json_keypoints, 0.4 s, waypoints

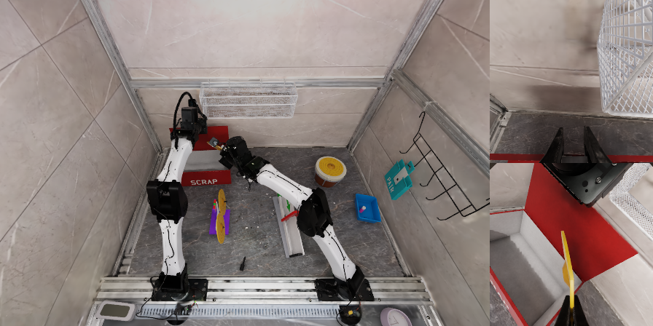R 505 160 242, 77 50 -40, 64 -61 47, 3. L 643 286 285, 89 6 -46, 6 -100 0, 20. Camera -116 60 901, 64 0 -77, 0 -100 0
{"right": {"points": [413.4, 99.1, 290.1, 498.2, 166.4, 237.1, 512.8, 152.6, 247.9]}, "left": {"points": [536.7, 278.9, 340.2, 644.3, 265.7, 284.9, 641.7, 305.5, 284.9]}}

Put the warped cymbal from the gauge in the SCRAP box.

{"right": {"points": [428.3, 115.3, 230.9, 513.3, 188.4, 186.9, 526.2, 176.5, 196.5]}, "left": {"points": [536.5, 278.7, 338.6, 643.3, 266.7, 282.0, 640.8, 304.9, 282.1]}}
